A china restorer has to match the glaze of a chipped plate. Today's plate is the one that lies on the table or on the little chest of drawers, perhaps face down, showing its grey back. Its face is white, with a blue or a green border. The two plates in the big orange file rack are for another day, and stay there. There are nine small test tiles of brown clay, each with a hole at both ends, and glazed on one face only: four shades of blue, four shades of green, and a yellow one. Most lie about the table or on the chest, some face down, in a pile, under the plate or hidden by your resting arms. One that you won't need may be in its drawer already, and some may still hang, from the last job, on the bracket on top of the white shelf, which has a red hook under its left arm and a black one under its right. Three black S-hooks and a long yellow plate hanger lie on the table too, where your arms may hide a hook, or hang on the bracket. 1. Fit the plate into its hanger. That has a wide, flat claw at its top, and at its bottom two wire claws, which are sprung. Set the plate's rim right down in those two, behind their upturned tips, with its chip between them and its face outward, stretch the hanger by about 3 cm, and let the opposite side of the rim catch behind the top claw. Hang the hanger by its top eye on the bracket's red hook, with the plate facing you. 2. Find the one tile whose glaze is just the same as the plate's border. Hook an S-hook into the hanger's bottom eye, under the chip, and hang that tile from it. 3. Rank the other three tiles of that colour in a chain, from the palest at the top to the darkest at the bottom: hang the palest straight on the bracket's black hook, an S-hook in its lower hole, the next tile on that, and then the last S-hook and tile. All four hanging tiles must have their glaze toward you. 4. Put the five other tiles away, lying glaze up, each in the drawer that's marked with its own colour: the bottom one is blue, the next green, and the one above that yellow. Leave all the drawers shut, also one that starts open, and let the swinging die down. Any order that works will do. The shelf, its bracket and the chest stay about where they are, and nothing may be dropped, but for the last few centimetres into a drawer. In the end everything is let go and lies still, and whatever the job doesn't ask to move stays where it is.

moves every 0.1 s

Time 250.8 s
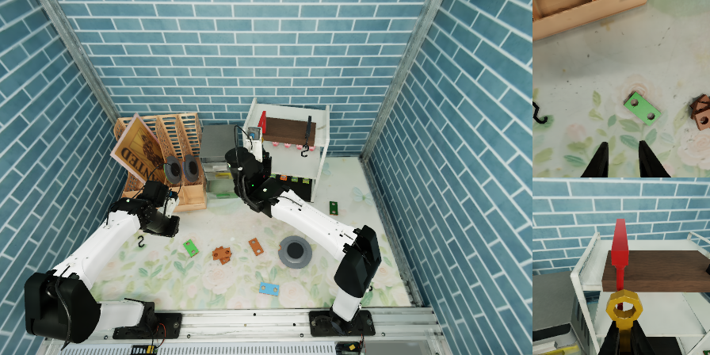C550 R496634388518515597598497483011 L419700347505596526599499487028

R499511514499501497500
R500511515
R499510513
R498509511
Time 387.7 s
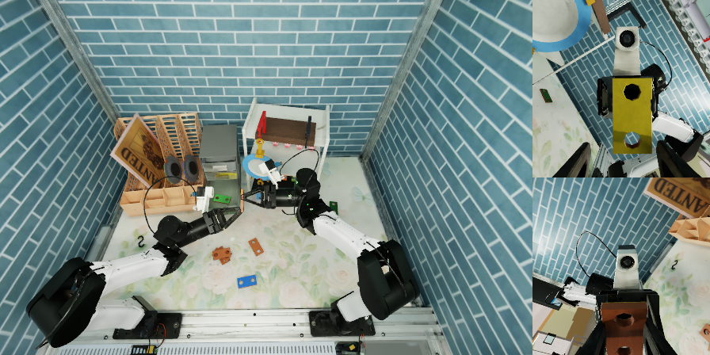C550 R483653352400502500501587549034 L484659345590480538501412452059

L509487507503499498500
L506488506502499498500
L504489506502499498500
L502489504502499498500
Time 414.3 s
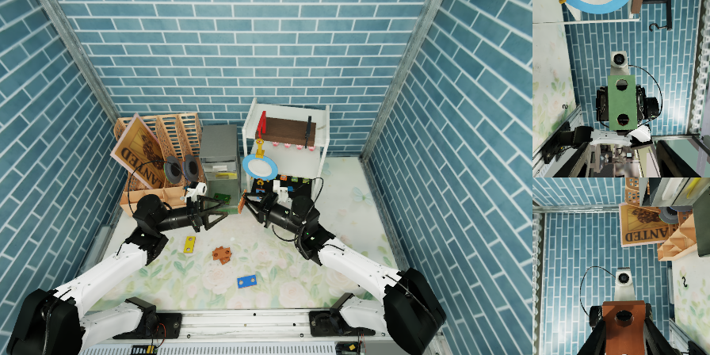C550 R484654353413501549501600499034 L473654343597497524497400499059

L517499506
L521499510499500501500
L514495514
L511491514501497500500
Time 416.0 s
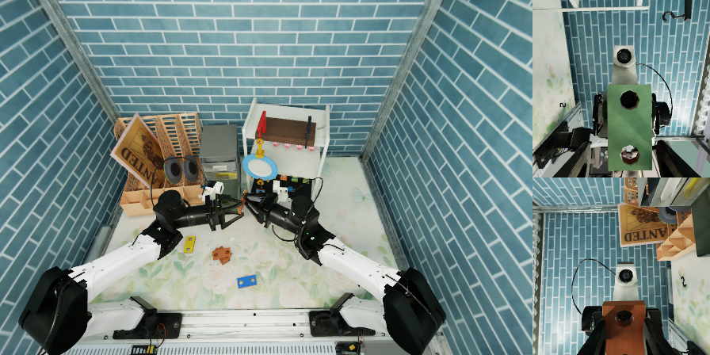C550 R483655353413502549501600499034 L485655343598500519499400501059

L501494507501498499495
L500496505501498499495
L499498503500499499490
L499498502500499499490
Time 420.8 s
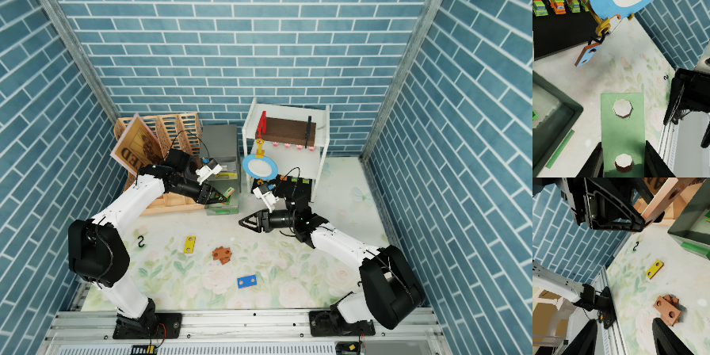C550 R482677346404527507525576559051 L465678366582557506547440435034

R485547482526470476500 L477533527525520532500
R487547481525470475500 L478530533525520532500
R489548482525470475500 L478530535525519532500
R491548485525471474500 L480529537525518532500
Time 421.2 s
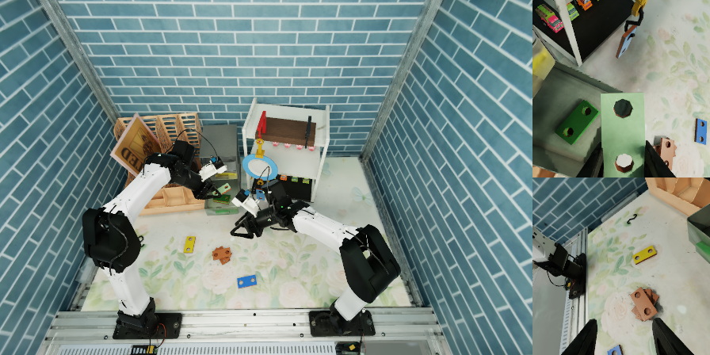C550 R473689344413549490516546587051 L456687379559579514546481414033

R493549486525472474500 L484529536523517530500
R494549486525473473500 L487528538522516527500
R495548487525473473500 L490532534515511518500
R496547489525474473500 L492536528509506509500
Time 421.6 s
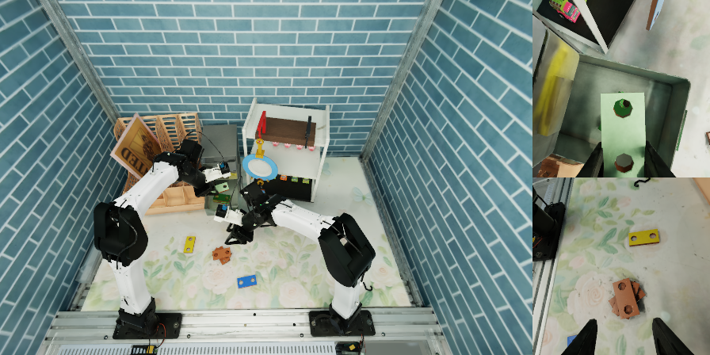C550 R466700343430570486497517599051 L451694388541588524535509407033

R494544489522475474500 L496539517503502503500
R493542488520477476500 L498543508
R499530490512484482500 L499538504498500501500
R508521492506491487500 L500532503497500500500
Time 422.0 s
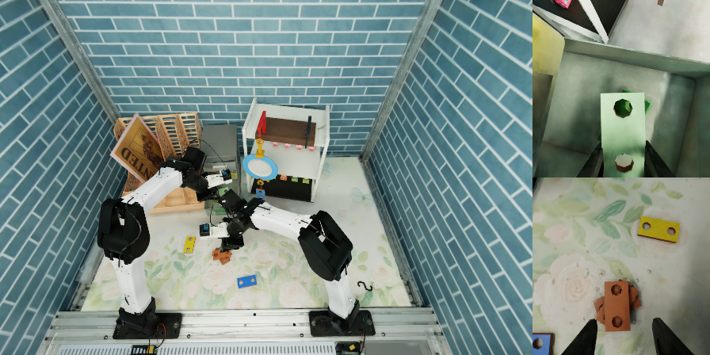C550 R460709340445583489476497597051 L451704390539589525533512406033

R513512494501497491500 L500521504
R512508496498499493500 L500515502
R511507494496500494500 L500512501
R510506493496500495500 L500512500497500499500
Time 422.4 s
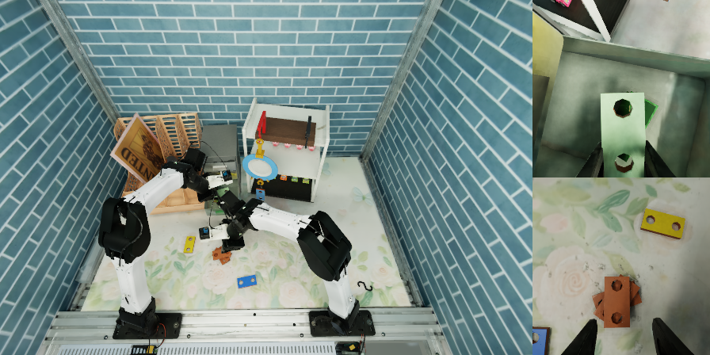C550 R462710340448585490474495596051 L451705391539588526533513406033

R509506494496500495500 L499513499496500500500
R507505495497500496500 L500513498496500500500
R504504497498500498500 L499511498496499500514
R502502499 L500507498497500499511
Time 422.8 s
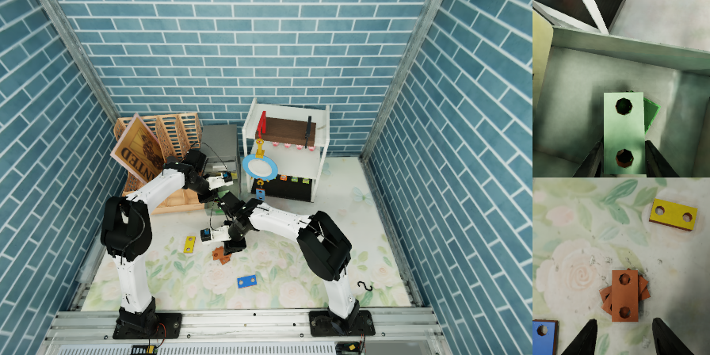C550 R464711339452587488474499596051 L450708391539589524533511406041

L500503498498500499506
L501501498
L502501498
L502501498
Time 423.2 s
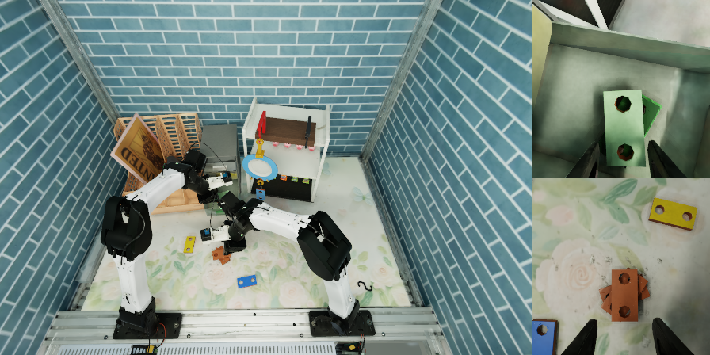C550 R464711339452587488474499597051 L450709391539589524533510406044

L502500498
L501499498
hold
hold
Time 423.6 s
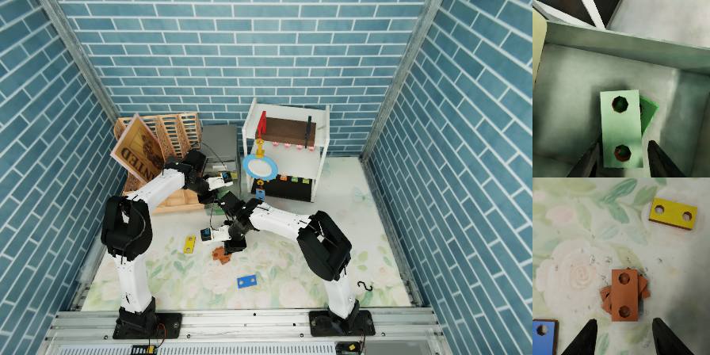C550 R464711339452587488474499597051 L450709390540589523533509406044

hold
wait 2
R493510500500501501500
R488517500
R485522500500502501500
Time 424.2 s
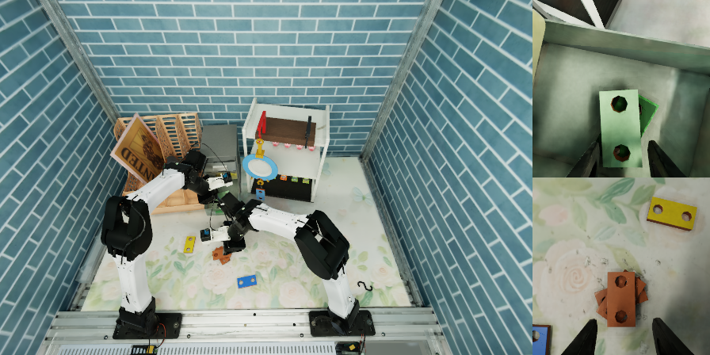C550 R462714340451586488474498597051 L450709390540589522533509406044

R489516500
R490511498
R490508497
R490510496
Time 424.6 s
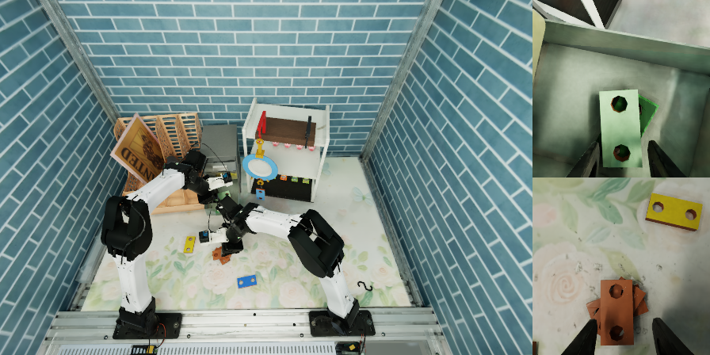C550 R460718340450586489475498597051 L450709390540589522533509406044

R492512495
R493512495
R495508497
R495507497500501499500
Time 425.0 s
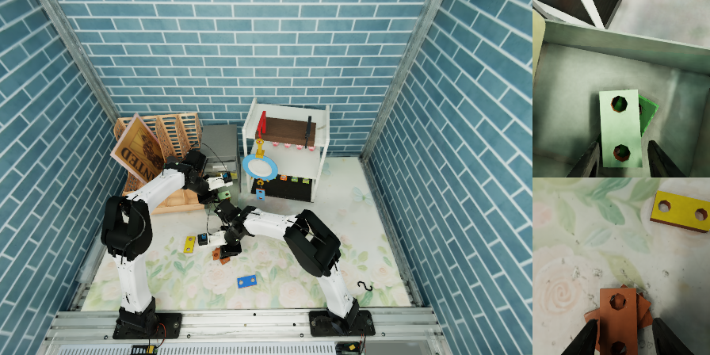C550 R459721339450586488475499597051 L450709390540589522533509406044

R496508496
R496508496
R497506496
R498504497
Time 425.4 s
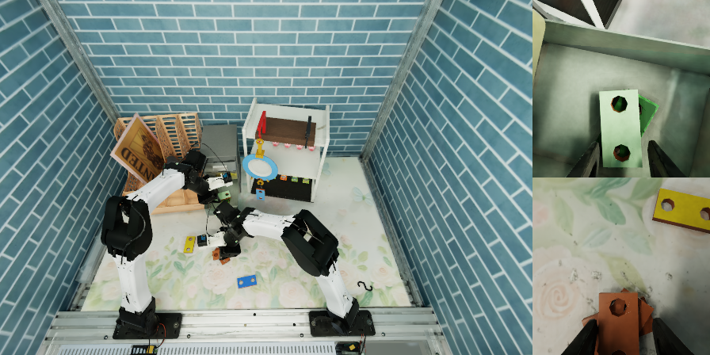C550 R458723339450586488475499597051 L450709390540589522533509406044

R498503497
R498502497
R499502497
R499502497
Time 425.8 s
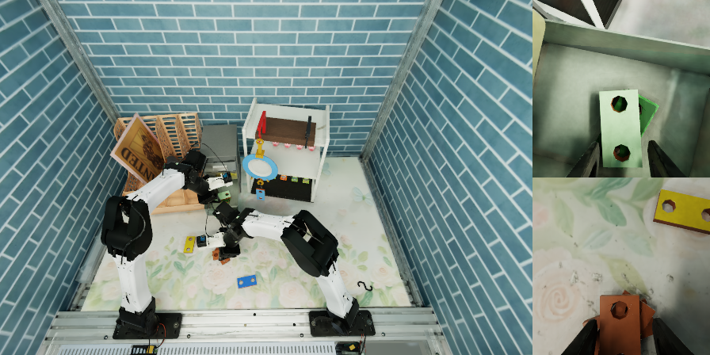C550 R458723339450586488475499597051 L450709390540589522533509406044

R500502499499501499495
R500501500499500499495
R500500500500500499490
R500499500500500500490
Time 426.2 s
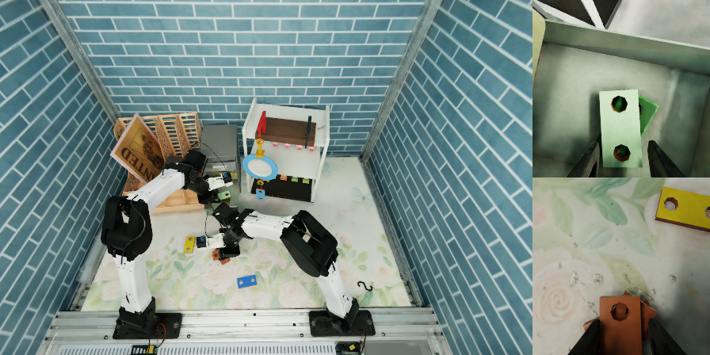C550 R457724338451586489476499597041 L450709390540589522533509406044

R500499500500500499490
R501500499499500499490
R502500500500500499490
R501500500500500499490
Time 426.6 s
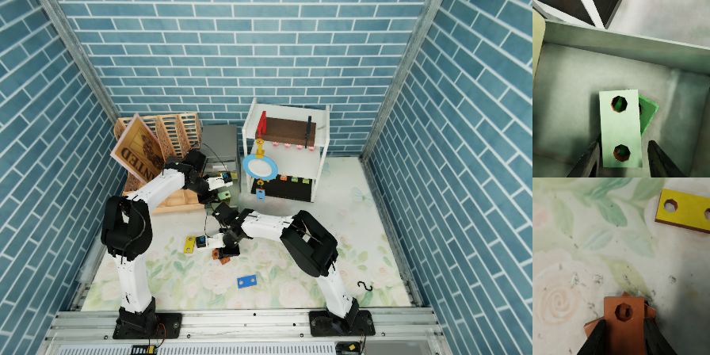C550 R457724338450586489476499597034 L450709390540589522533509406044

R501500500500500499495
R501500500500500499495
R501500500500500500495
R500500500500500500505
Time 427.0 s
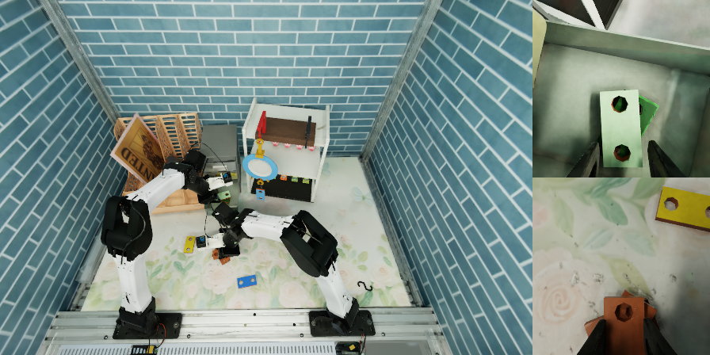C550 R458724338451586489476499597034 L450709390540589523533509406044

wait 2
R501481501499500501500
R501463501498501502500
R502449504491508512500
R501439507486515523500
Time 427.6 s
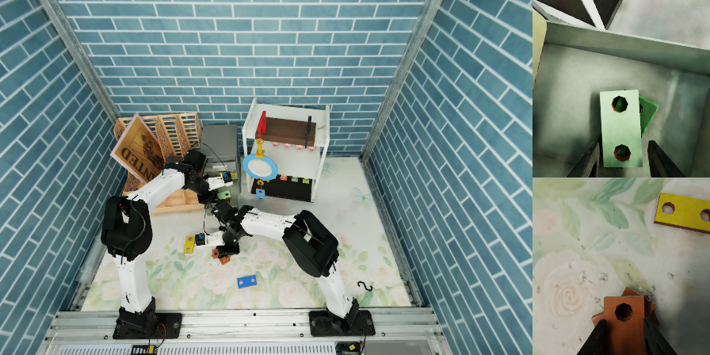C550 R458719338450586486479504598034 L450709390540589523533509406044

R505435509481521531500
R506435511479523535500
R503437510479522537500 L500501498
R501436510480522538500 L499502496498500501500
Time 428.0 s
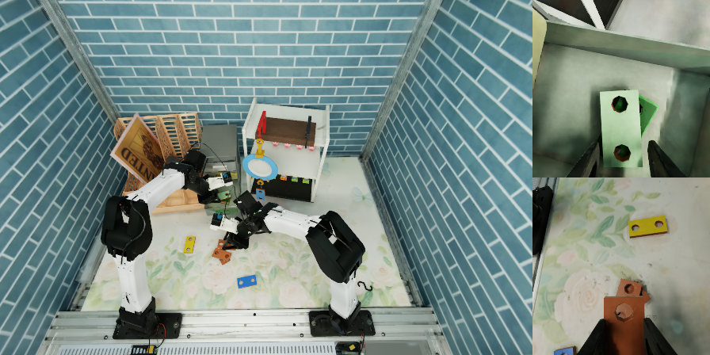C550 R464708341428568486504523597034 L450709390540589523533509406044

R501433511481522539500 L501485493497499500500
R503429512482522540500 L503469490496499499500
R505426514483522540500 L507456481490494490504
R507424514484522540500 L510451469484489482500
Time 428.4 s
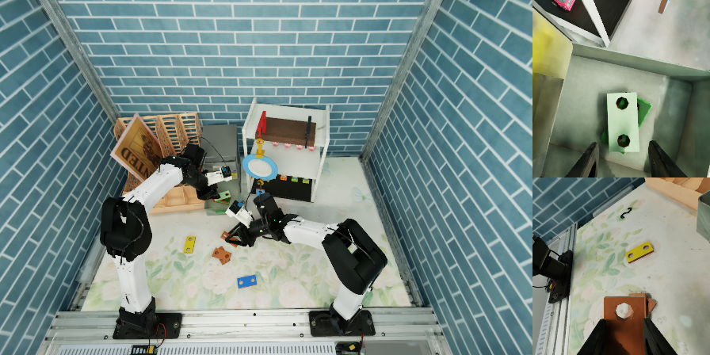C550 R468698343410544497520548585034 L452700389542588522535506407046

R510424514484522540500 L513457455476486476509
R513424513485523540500 L515463450472485472506
R515425513485524540500 L516468450470484470509
R517425513486526540500 L516472448468483469506
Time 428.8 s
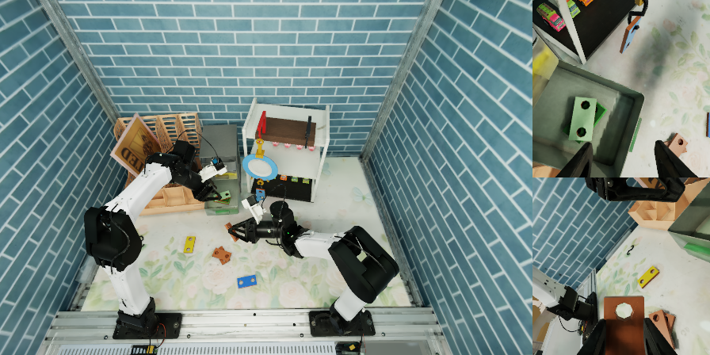C550 R472689346403519514524572565034 L456686377561578513546478414057

R519425515486527539500 L518472449467484469500
R522426515486528539500 L518468453467484469500
R524428514485528539500 L520463458468484468500
R527431513485529539500 L520461461469484468500
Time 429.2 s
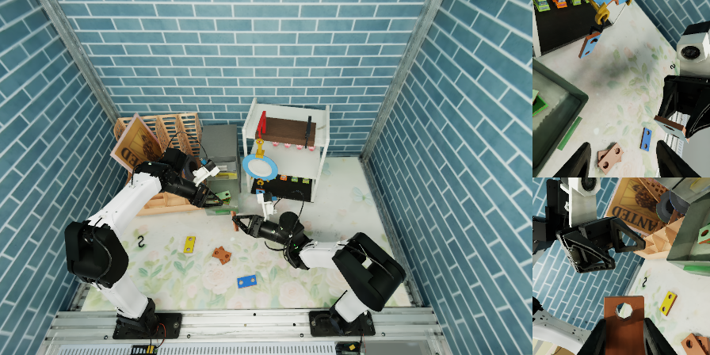C550 R475677350408500539518589541034 L462676362580560505547442433059

R530435513484530538500 L521458465470484467500
R532438513484531538500 L521455469470484467500
R531438509485527536500 L521453473472485468500
R529440505487524534500 L521451475473487469500
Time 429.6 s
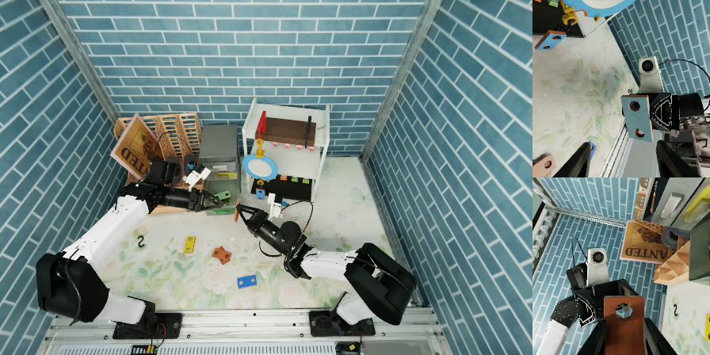C550 R479665352424486563500598521034 L467664351593535509536415461059

R524453504492518526500 L520459476477490473500
R519465504497512518500 L517467477480492477500
R515475505500508512500 L512479487486495484500
R512477502502504509500 L507487497491497490500
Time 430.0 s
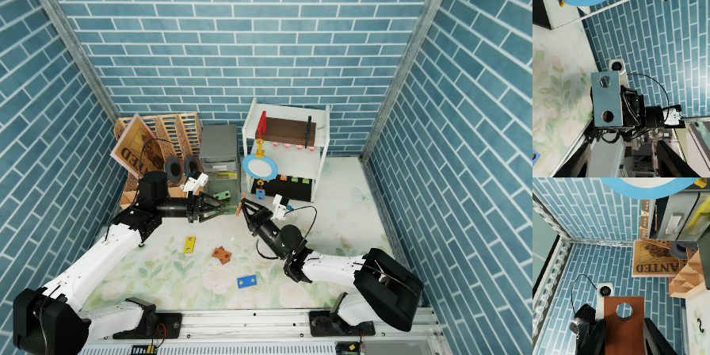C550 R482660353434483573490599514034 L471654343598517512520404479059

R509476499504503508500 L504493504496499495500
R508476498505502507500 L503500504497500498500
R507476497505501507500 L503504502
R505479497505500506500 L503504502
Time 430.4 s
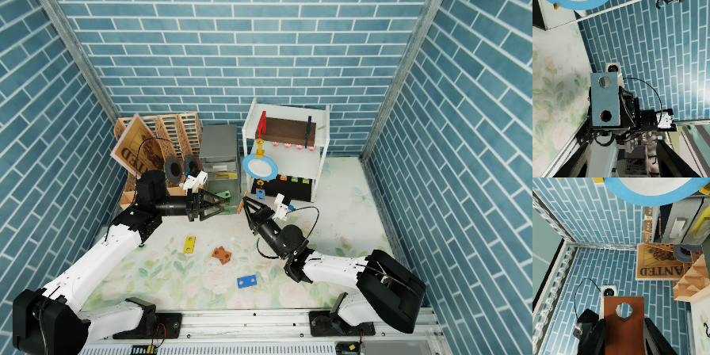C550 R484657353436480574487598515034 L472652344598515513517403482059

R503485498504500504500 L502505502
R501493499 L502505501
L501505500
L501504499
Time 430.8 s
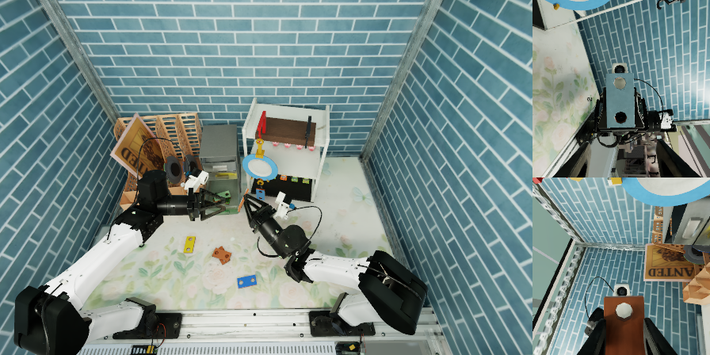C550 R484654353437476573484597518034 L472652344598515513517403482059

L500503499
R500502500
R499502500
R499502500
R500502500
R500502500
R500502500
R500502500
L510501503501499500500
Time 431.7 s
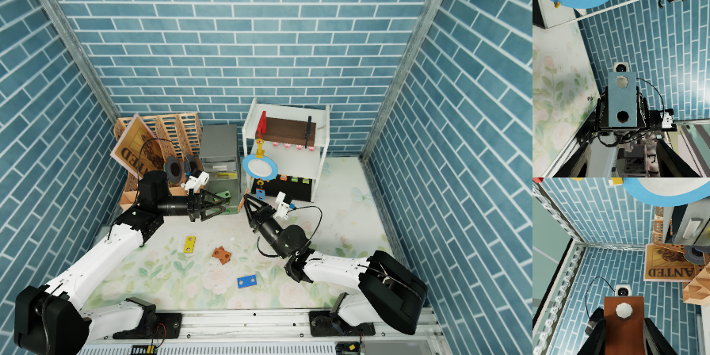C550 R484654353437475573484597518034 L472653344598515512517403482059

L517501506501498500500
L522501508501497500500
L514500510501495500500
L511498511501495500500
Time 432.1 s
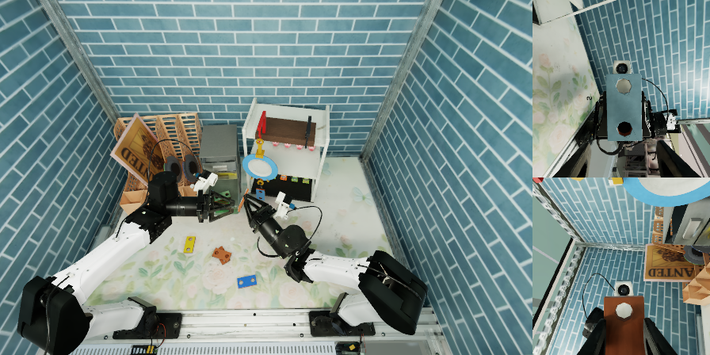C550 R484654353437475573484597519034 L478654344598515511517403481059

L510497509501495500500
L511498508501496500500
L509497507501497499500
L508496507501497499500
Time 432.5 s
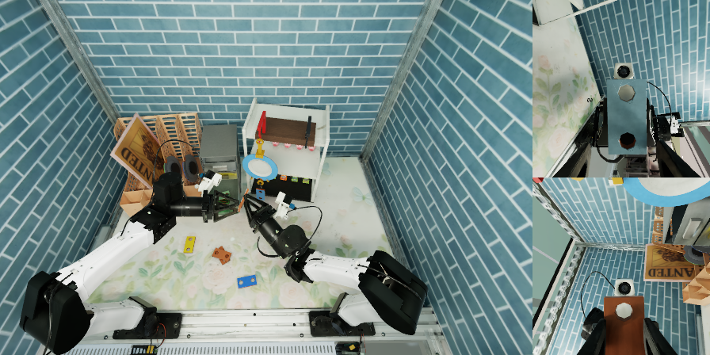C550 R484654353437475573484597519034 L481655344598516511518403481059

L508496507501497499500
L509497506
L509496506
L506495506
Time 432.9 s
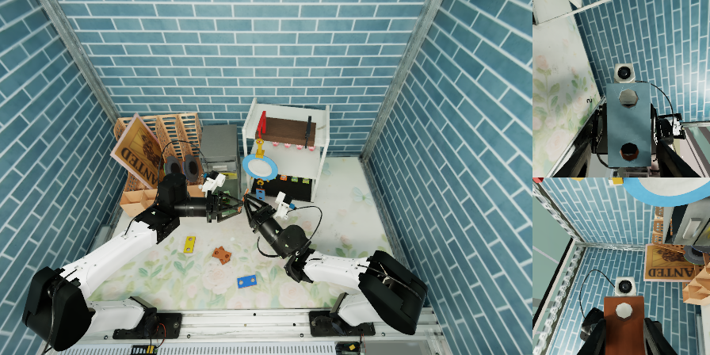C550 R484654353437475573484597519034 L484656344598516511517403481059

L503495506
L501494506500497499500
L501495506
L501495506
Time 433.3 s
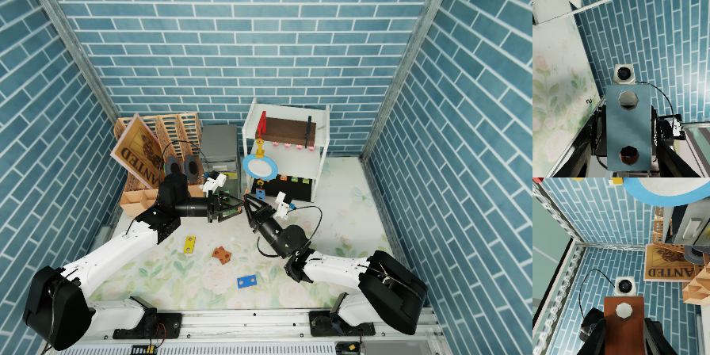C550 R484654353437475573484597519034 L485656345598516511517403481059

L501495506
L500494505501498500495
L500494503501498500495
L500494502501499500490
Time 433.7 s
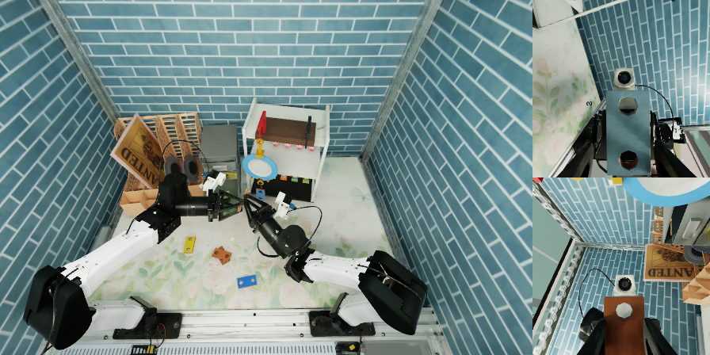C550 R484654353437476573484597518034 L485656346598515513518403482053

L500496501501500500490
L500498500500500500490
L500500499500500500490
L500501499499500500490
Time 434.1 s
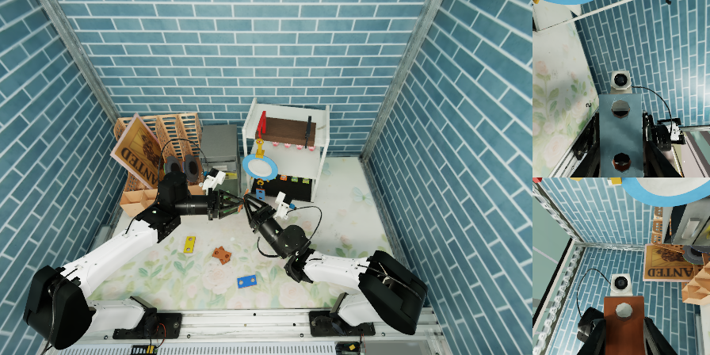C550 R484654353437476574484597518034 L485655346598515514518403481038

L500501499499500500490
L500500499500501500490
L500500499500501500490
L500500499500501500495
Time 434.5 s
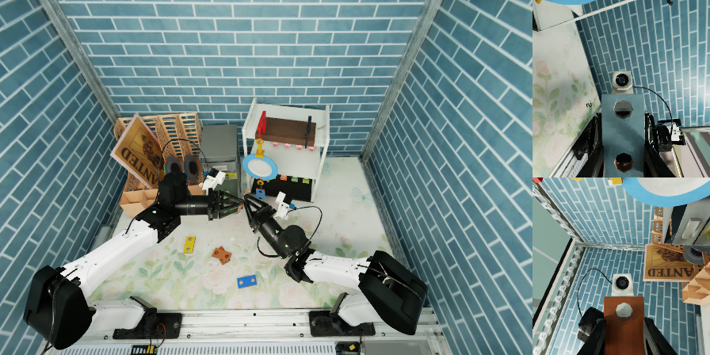C550 R484654353437476574484597518034 L485655346598515514518403481033

L500500499500501500495
L500500499500501500495
L500500499500501500505
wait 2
R499501500499500500518
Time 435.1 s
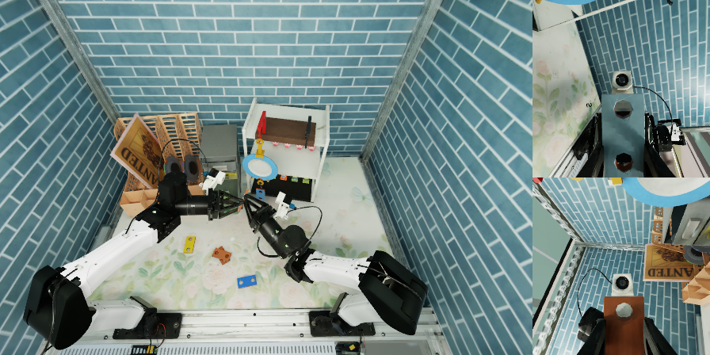C550 R484654353437476574484597518036 L485655346598515514518403482033

R499501500499500500518
R500500500500500500512
hold
hold
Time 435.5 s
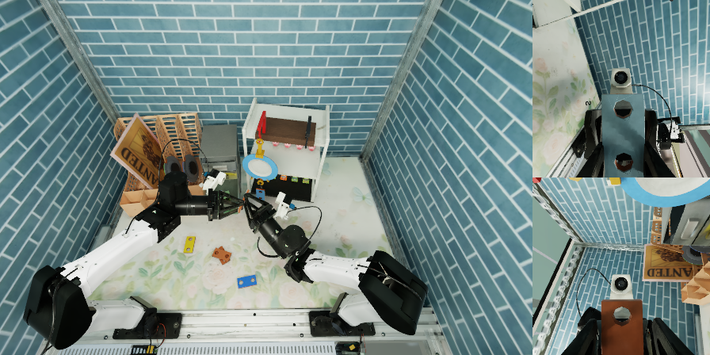C550 R484654353437476574485597518051 L485655346598515512517403482033

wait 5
R509508488500499498500 L502498511507491507500
R517517476499499495500 L505497521514483514500
R530521471503497485500 L516492527521477520500
R536517474507497476500 L523492529525473523500
